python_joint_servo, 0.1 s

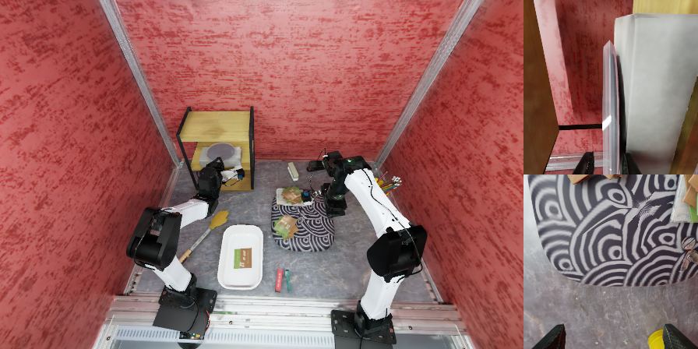R joints 20 109 109 -86 0 -77, 339 -173 192, 6 2 -100, 99 14 6, 66. L joints -6 93 47 41 -14 88, 483 287 230, 99 13 -9, -9 -1 -100, 18. Camera -118 13 883, 64 10 -76, 14 -99 -1
right.servo_j([0.357, 1.900, 1.904, -1.507, -0.007, -1.341])
right.gripper.move(0.066)
left.servo_j([-0.108, 1.625, 0.824, 0.718, -0.246, 1.537])
left.gripper.move(0.018)

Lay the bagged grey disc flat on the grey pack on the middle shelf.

right.gripper.move(0.067)
left.servo_j([-0.107, 1.628, 0.822, 0.723, -0.245, 1.537])
left.gripper.move(0.046)
